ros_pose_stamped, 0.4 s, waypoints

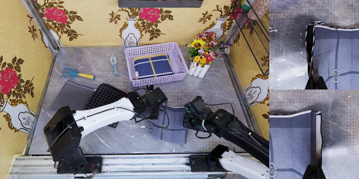R 175 -208 82, 34 6 -94, -23 -96 -15, 9. L 216 -25 109, 29 -25 -92, -23 -95 19, 9. Camera -86 44 839, 51 0 -86, -1 -100 -1
right_pose: {position: {x: 0.1750, y: -0.2084, z: 0.0816}, orientation: {x: -0.976, y: 0.126, z: -0.169, w: 0.054}}
right_gripper: {position: 0.0088}
left_pose: {position: {x: 0.2160, y: -0.0248, z: 0.1093}, orientation: {x: 0.975, y: -0.098, z: 0.162, w: 0.114}}
left_gripper: {position: 0.0087}

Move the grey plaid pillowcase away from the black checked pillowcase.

right_pose: {position: {x: 0.1821, y: -0.2111, z: 0.0495}, orientation: {x: -0.973, y: 0.120, z: -0.184, w: 0.067}}
right_gripper: {position: 0.0000}
left_pose: {position: {x: 0.2216, y: -0.0182, z: 0.0683}, orientation: {x: 0.977, y: -0.087, z: 0.163, w: 0.107}}
left_gripper: {position: 0.0000}
